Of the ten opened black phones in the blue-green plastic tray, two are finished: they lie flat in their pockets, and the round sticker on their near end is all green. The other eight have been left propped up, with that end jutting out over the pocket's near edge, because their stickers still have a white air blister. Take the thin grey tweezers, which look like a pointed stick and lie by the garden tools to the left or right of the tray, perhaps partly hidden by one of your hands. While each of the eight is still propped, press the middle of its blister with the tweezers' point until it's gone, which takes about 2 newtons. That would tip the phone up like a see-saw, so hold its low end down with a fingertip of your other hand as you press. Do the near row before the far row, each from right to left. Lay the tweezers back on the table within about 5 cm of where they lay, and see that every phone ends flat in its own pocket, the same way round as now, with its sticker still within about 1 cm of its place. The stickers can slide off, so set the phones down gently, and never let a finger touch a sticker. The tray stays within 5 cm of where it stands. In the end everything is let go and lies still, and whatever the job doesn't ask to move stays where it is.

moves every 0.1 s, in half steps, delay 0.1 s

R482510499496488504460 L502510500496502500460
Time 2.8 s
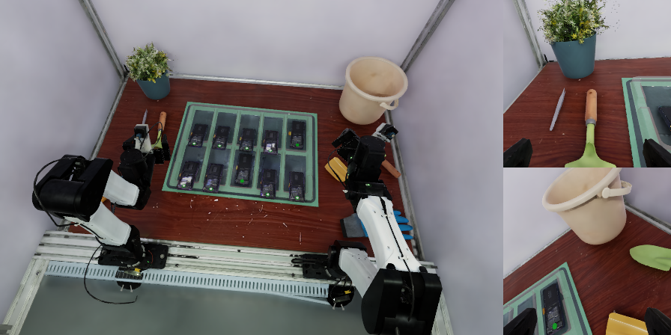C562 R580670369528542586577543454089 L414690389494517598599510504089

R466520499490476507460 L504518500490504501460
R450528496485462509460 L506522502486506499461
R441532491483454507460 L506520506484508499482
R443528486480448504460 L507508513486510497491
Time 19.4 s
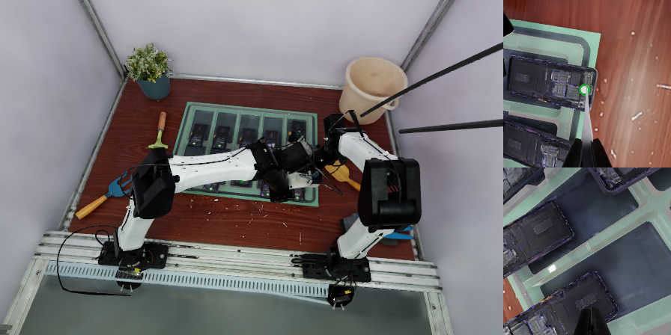C562 R541704362455589510560522577000 L528694336536593505506504400008

L496494498
L496496498
L496498498
L496502498
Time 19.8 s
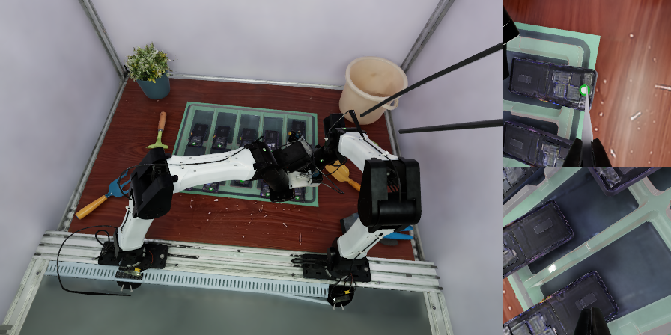C562 R541704362455589510560522577000 L528693336537593506506504400008

L496506498
L496506498
L496506498
L496506498
R502502498 L494508504502498504493
R502506498498500498500 L495512510506498506493
R502512496496500498500 L495518510504498506493
R502516494494500498500 L495524510505498508493
R502516496494500498500 L497526508503498508493
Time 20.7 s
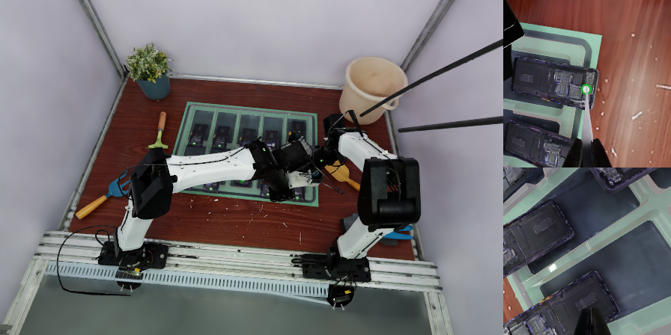C562 R541705362456589509560523576000 L528693336537593506506505400008

R502512496 L496530506503498508493
R502508498 L496530504501498508493
R502504498 L498530502499500508493
R502504498 L498530502499500508493
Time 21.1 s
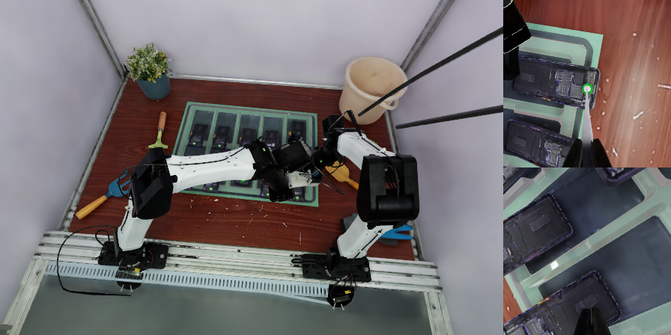C562 R541706362456589507560524576000 L528693336537593507506505400008

R502504498 L498530502499500508493
R502504498 L498530502499500508493
R502504498 L498530502499500508493
R502504496 L498528502498500506493
R502504496 L498516502
R502504496
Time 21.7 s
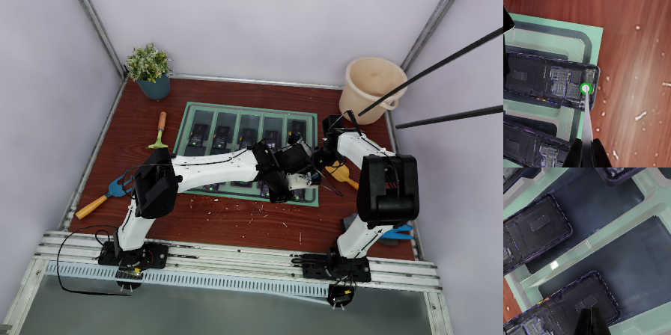C562 R541706362456589507560524576000 L527697336534594506506504400008

R502504496
R502504496
R502504496
R502504496
hold
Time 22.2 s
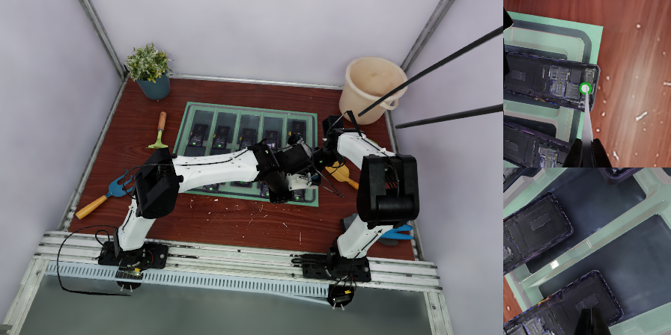C562 R541707361456589506560525576000 L527697336533594506506504400008

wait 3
R500508500498500500500 L500502504502500500493
R500516500 L500504506
R500522498494500500500 L502506504
R500522496492500499500 L502510502502500502493
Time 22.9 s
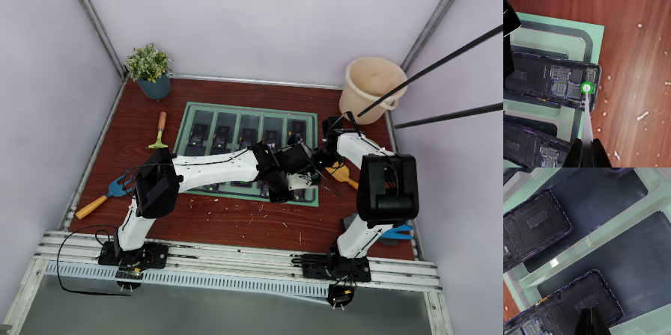C562 R541708361456590505561525576000 L527697337533594506506504400008

R500518496492500501500 L502512500
R500514498 L502514500
R500508500 L502516496498500502493
R498508500 L500520494496500504493
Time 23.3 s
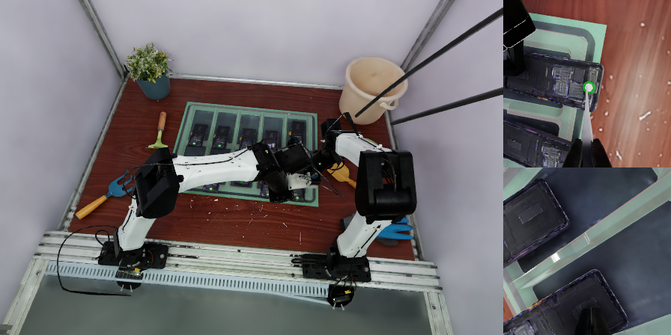C562 R541711360456590503561527575000 L527697337533594507506505400008

R498508498 L500524494
R498508498 L500526494
R500508498 L500524496498500504493
R500508498 L500526496
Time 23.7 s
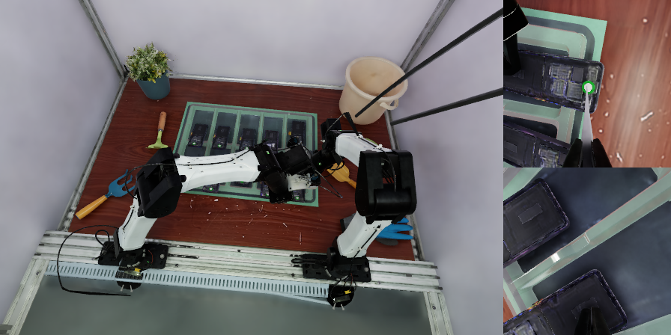C562 R541711360456590503561527575000 L527699337532595506506505400008

R498508498 L500524496
R498506498 L500520496
R500506498 L502480498502500494493
R500506498 L504440500505500486493
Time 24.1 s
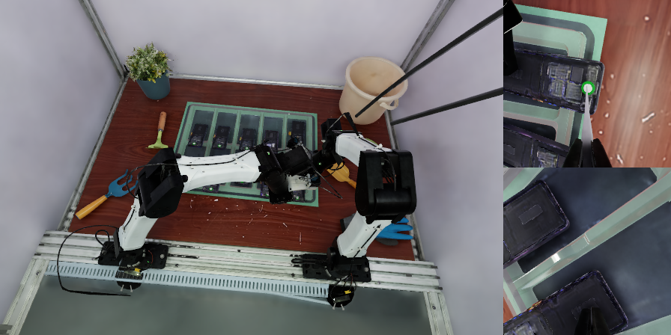C562 R541711360456590503561528574000 L527700337531595506506505400008

R500506498 L504432500505500486493
R502504498 L504426500505500484493
R500482506506500498500 L500440498505500488493
R501458512516500499500 L496458496501500492493
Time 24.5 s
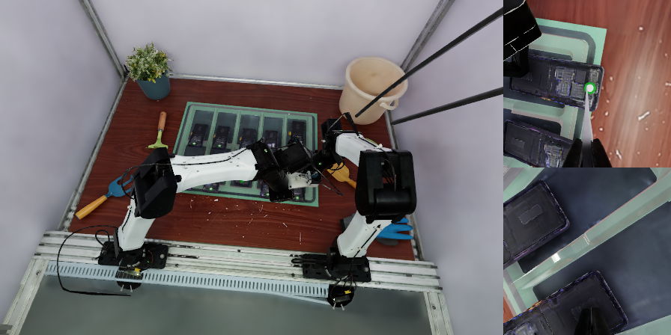C562 R541711360455589503561528574000 L527695337535593508506506400008

R501448514520500498500 L498466494
R499438516524500498500 L498464496
R501444510518500499500 L490450499501500492493
R500458500510500499500 L484434501505500488493
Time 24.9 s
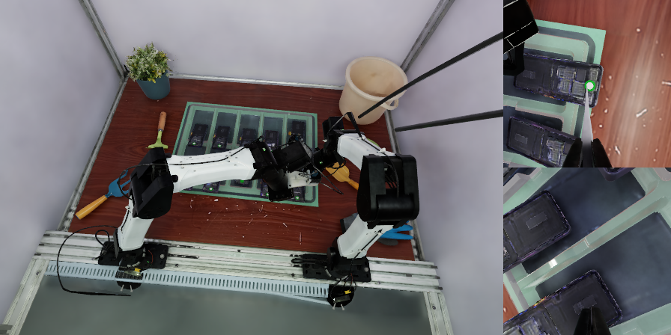C562 R541707362456589508561523576000 L527694337535593508506506400008

R500462496 L468432504505502486493
R500456498 L452440506507502485493
R484438523516498499500 L436464507505502492493
R466420549526498498500 L430482507504504496493
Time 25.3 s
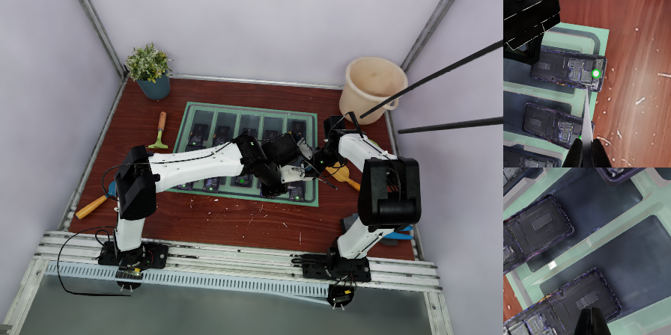C562 R541705361456589508561523576000 L521686338538592510507508401008

R425430562528496500500 L434492507504504496493
R396448560526494502500 L440494507504504496493
R387468545518496505500 L456494503504504494493
R393482537510498505500 L472494502503506492493
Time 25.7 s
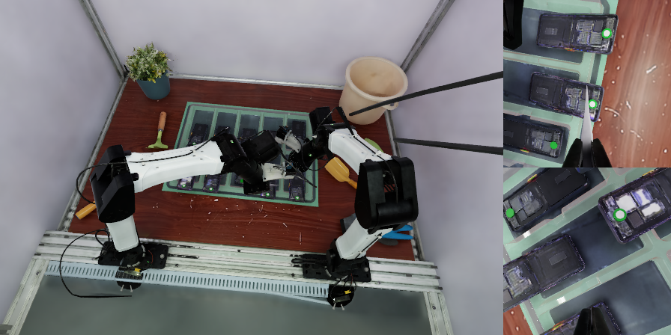C562 R529700367455588513556517581000 L509687341536593511507510401008

R421496522504502506500 L488510499502504494493
R443504513502504504500 L496526496500504498493
R472508502500504502500 L500532494498504498493
R488512495498504500500 L502534494496504500493
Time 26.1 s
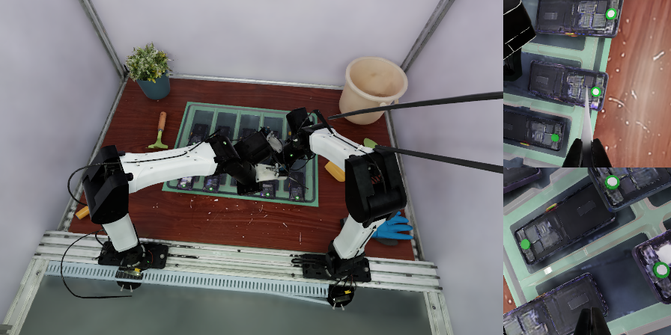C562 R517703367454588510554519582000 L505690341535593512506510401008

R497512490496502500500 L499534492494502502493
R499508492498502500500 L499532492494502502493
R498500494498500500500 L495528490494502502493
R498496496 L493524489494502502493
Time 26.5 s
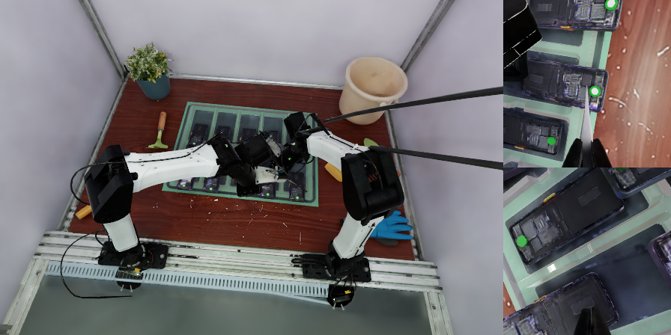C562 R517707365455589507556522580000 L504694341533594511505510401008

R496492498 L497518490
R496490500 L499514492
R494488502 L499512492
R494486504 L499514492
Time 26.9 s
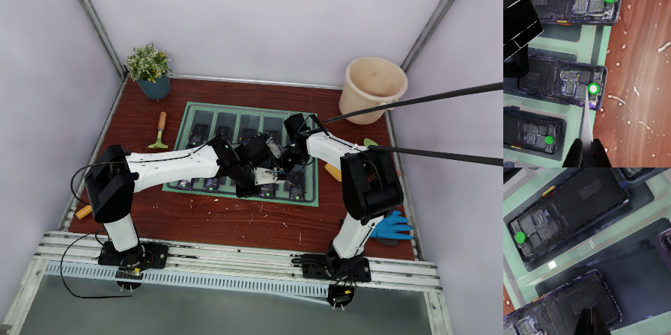C562 R517708364455589506556523580000 L504695341532594511505509401008

R494486504 L499512492
R494486504 L501510492
R494486504 L502506496
R494486504 L502504498
